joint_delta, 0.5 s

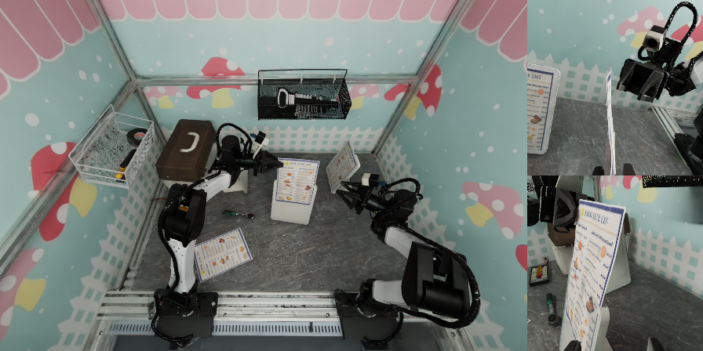R joints -17 79 29 54 -72 6, 329 -232 249, 55 83 0, 83 -55 -2, 37. L joints -19 119 86 39 79 -21, 408 -11 291, -14 -99 1, -95 13 27, 9. Camera -119 48 881, 62 0 -78, 0 -100 0

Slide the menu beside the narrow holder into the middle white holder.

R500500500500500500501 L499503473524505496495
